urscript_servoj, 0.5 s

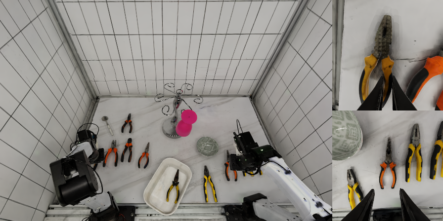R joints 14 58 43 -62 5 18, 188 -273 101, 26 -2 -97, -7 -100 0, 48. L joints 26 89 44 -30 -4 13, 260 439 16, 21 16 -96, 23 -97 -11, 15. Camera -132 57 884, 65 0 -76, -1 -100 -1
servoj([0.2443, 1.0040, 0.7564, -1.0824, 0.0827, 0.3131]) # right
rq_move(124) # right
servoj([0.4529, 1.5453, 0.7609, -0.5248, -0.0639, 0.2256]) # left
rq_move(214) # left

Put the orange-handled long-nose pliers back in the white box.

servoj([0.1727, 1.1811, 0.7492, -0.8844, 0.0737, 0.2670]) # right
rq_move(172) # right
servoj([0.4528, 1.5435, 0.7636, -0.5290, -0.0637, 0.2255]) # left
rq_move(177) # left
